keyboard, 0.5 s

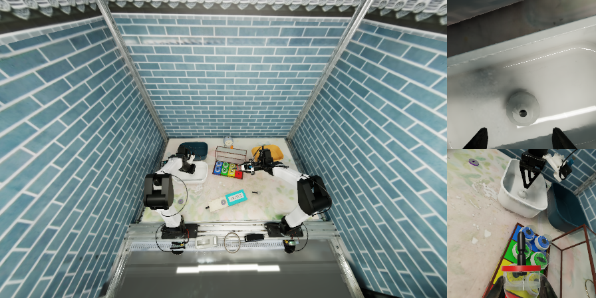R 114 738 441, -91 41 12, -11 -50 86, 30. L -237 827 476, 7 96 28, 97 0 -25, 57. Camera 891, 1 77 63, 100 -1 0

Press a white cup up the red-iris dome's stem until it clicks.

R> x11
